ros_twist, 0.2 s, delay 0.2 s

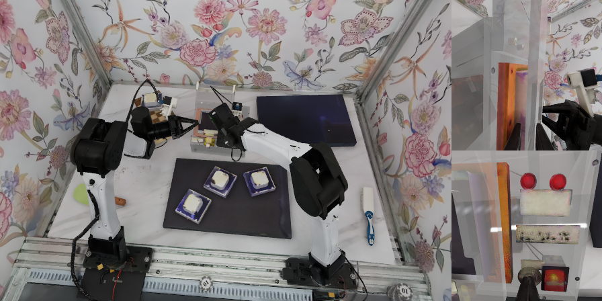R 405 -16 102, 58 5 -81, -3 -100 -8, 0. L 446 122 122, 36 -93 -4, -39 -19 90, 16. Camera -149 -29 865, 55 4 -83, 7 -100 1

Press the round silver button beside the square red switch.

right_twist: {linear: {x: -0.012, y: 0.006, z: 0.053}, angular: {x: 0.08, y: -0.07, z: 0.03}}
right_gripper: {position: 0.000}
left_twist: {linear: {x: 0.000, y: 0.000, z: 0.000}, angular: {x: 0.00, y: 0.00, z: 0.00}}
left_gripper: {position: 0.015}
